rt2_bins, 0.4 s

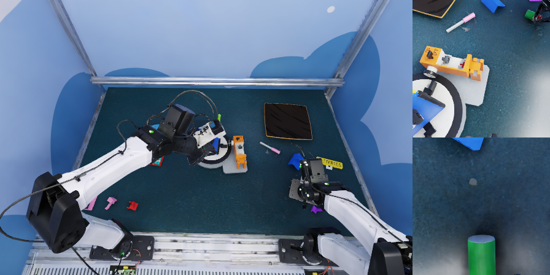R 205 -308 28, 39 -11 -92, -28 -96 0, 39. L 267 18 207, 24 -70 -67, -95 -32 0, 9. Camera -123 27 847, 57 2 -82, 2 -100 0

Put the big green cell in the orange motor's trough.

0 130 127 123 128 129 128 151 128 128 128 128 128 128 229
